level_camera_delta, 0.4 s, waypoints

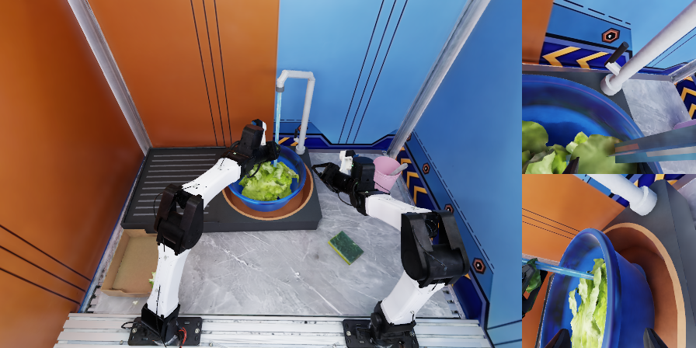R 209 691 598, -57 36 74, 58 82 4, 51. L 47 656 678, 53 48 70, 82 -52 -26, 37. Camera 860, 0 76 65, 100 0 0

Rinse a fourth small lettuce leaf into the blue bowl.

R500500500500500500501 L501447505518479460498
